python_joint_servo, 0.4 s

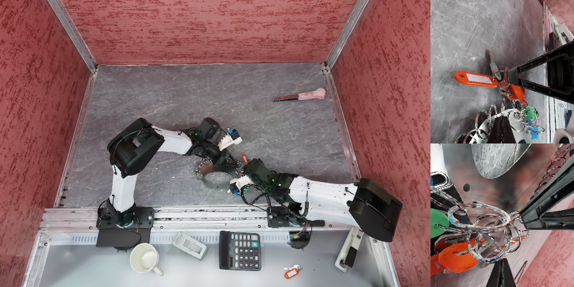R joints 58 56 11 -6 26 -76, 187 -153 40, 68 23 -69, 55 47 69, 1. L joints -47 116 58 5 48 -6, 199 -93 37, -27 -80 -54, -74 -18 65, 1. Camera -189 -20 968, 46 0 -89, -1 -100 -1
right.servo_j([1.004, 0.979, 0.197, -0.106, 0.455, -1.320])
right.gripper.move(0.001)
left.servo_j([-0.819, 2.019, 1.010, 0.091, 0.839, -0.104])
left.gripper.move(0.001)

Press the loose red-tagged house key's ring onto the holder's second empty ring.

right.servo_j([1.010, 0.978, 0.190, -0.048, 0.445, -1.316])
right.gripper.move(0.000)
left.servo_j([-0.812, 2.019, 1.014, 0.059, 0.868, -0.120])
left.gripper.move(0.000)
